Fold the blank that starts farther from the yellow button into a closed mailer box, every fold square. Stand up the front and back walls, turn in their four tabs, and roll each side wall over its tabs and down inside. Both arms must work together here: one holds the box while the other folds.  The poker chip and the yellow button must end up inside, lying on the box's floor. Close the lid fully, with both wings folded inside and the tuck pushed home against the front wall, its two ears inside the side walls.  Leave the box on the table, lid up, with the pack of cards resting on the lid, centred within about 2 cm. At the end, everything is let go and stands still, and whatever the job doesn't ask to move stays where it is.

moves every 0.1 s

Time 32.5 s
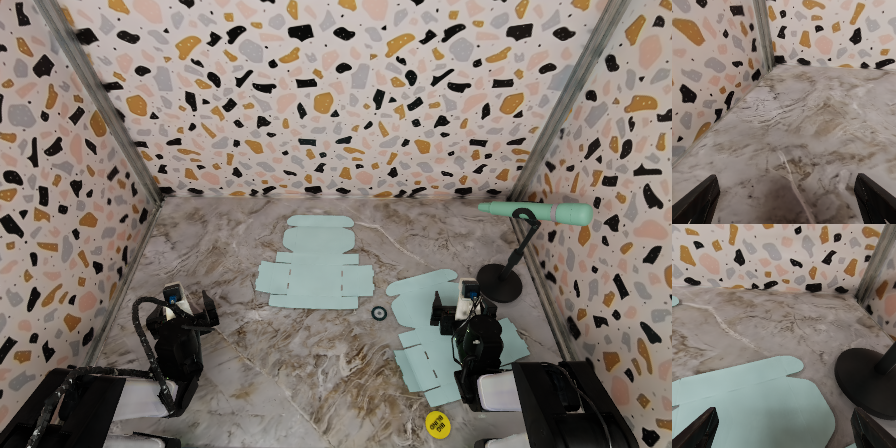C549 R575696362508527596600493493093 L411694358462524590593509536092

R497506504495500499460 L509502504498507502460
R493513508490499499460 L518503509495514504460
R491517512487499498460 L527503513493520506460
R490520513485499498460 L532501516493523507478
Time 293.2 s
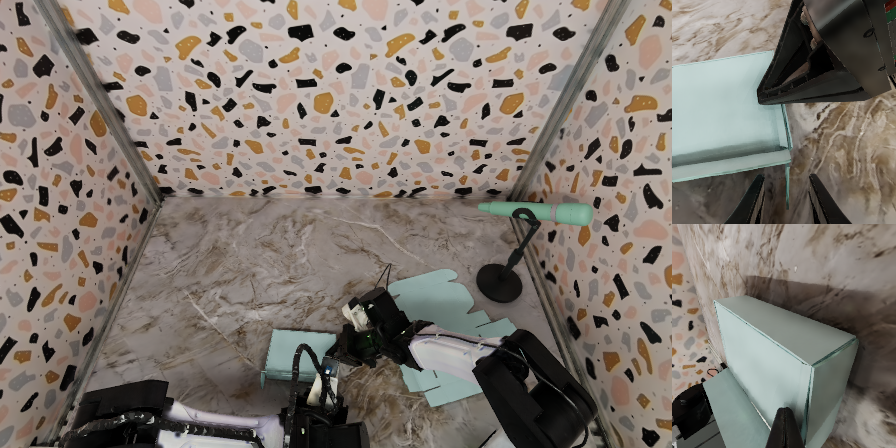C549 R497707329423564502564577495000 L498706311515568572597503476029

R505509496497501496500 L492499502501486497500
R505509496497501497500 L493499502501485496500
R505509496497501497500 L498500502502489497500
R505509496497500496500 L501502502502493499500
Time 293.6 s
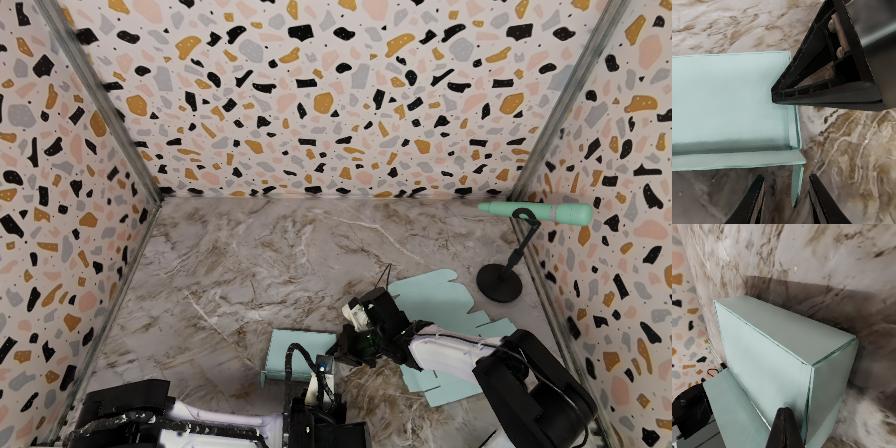C549 R497707329423564502564577495000 L496705311510569572599499487029

R505509496497500496500 L505502501502496500500
R505509496497501496500 L509500501503497500500
R505509496497501497500 L507501501503498500500
R504509496497500497500 L504502501503499501500
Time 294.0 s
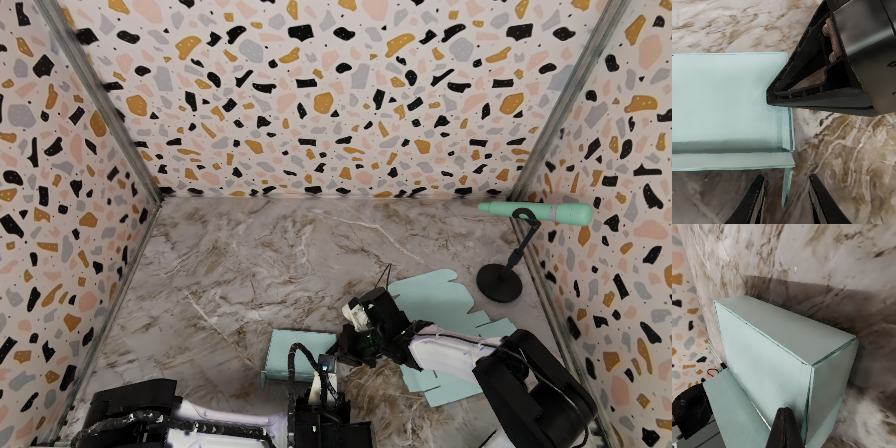C549 R497707329423564502564577495000 L498705311510569572599498489029

R505509496497500496500 L501502501503499502500
R505509496497501496500 L501502501503499502500
R505509496497501496500 L501502500503499501500
R505509496497500497500 L502502500503499501500
R505509496497501497500 L502501501
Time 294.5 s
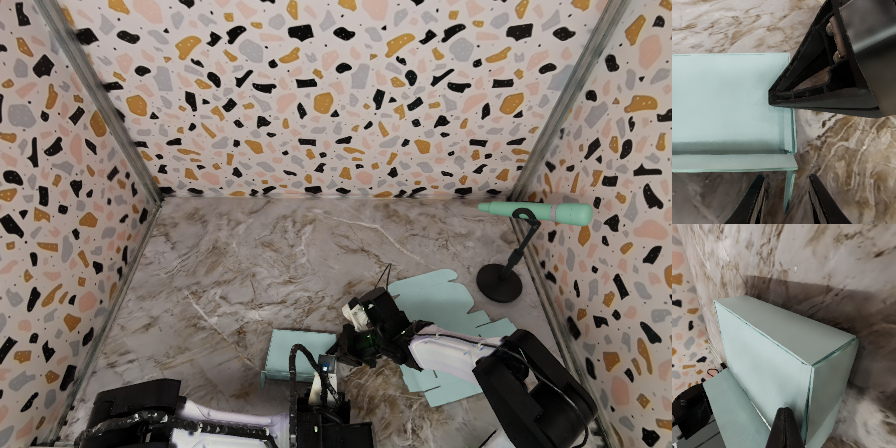C549 R497707329423564502564577495000 L498706312508568573600499490029

R505509496497501496500
R505509496497501496500
R505509496497501496500
R505509496497501496500
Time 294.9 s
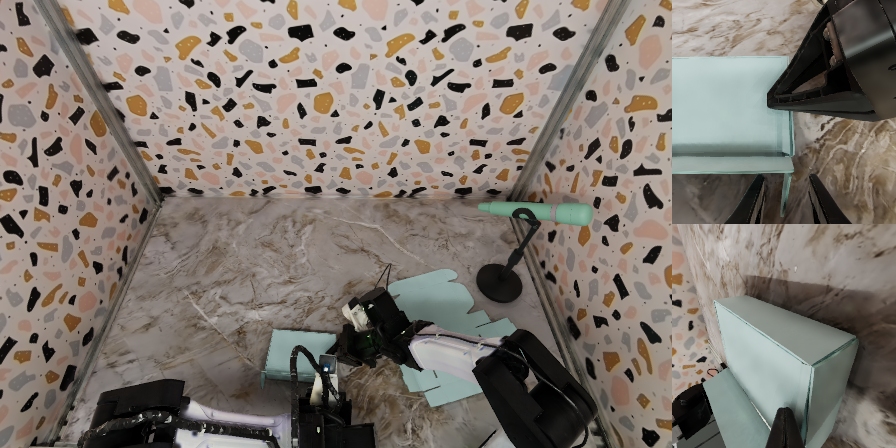C549 R497707329423564502564577495000 L498705312508567574600499491029

R505509496497501496500 L500501499500500501470
R505509496497501496500 L500501499500500501470
R505509496497501496500 L500501500500500500489
R505509496497501496500
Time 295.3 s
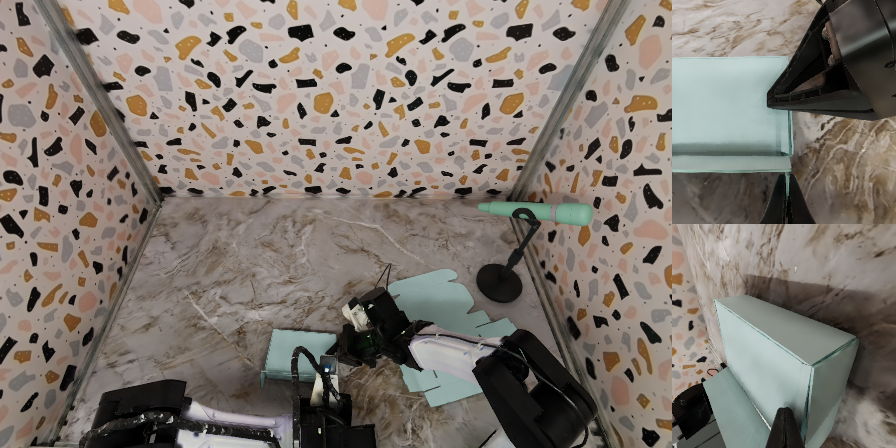C549 R497707329423564502564577495000 L498705312507567574600499491000

R505509496497501496500
R505509496497501496500
R505509496497501496500
R505509496497501496500
R505509496497501496500
R505509496497501496500
R505509496497501496500
R505509496497501496500
R505509496497501496500
R505509496497501496500
R505509496497501496500
R505509496497501496500
R505509496497501496500
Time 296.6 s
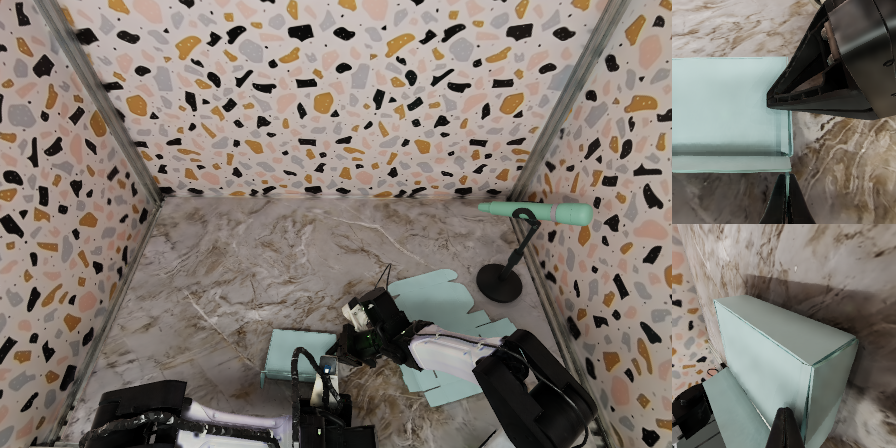C549 R497707329423564502564577495000 L498705312508566575600499490000

R505509496497501496500 L500500498499501500530
R505509496497501496500 L500500498498501500530
R505509496497501496500 L499500499499500500520
R505509496497501496500 L499498500
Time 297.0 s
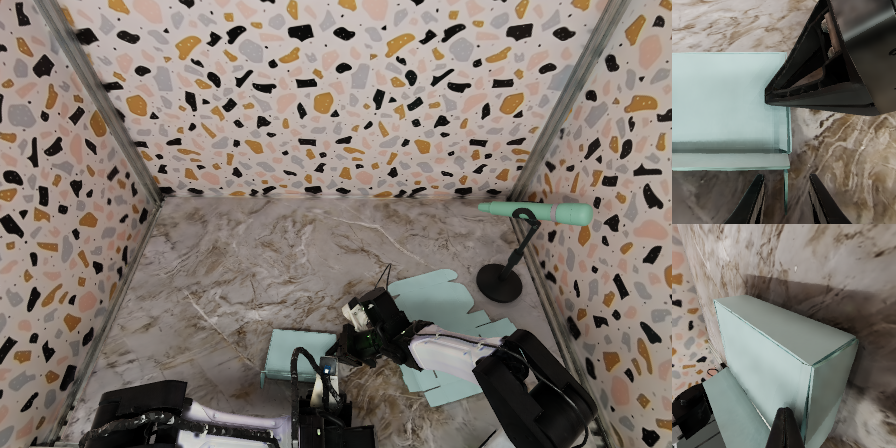C549 R497707329423564502564577495000 L499706311508567574600499490029

R505509496497501496500 L499497500
R505509496497501496500 L499497500
R505509496497501496500 L499497500
R505509496497501496500 L499497500
R505509496497501496500 L499498500
R505509496497501496500 L500498501
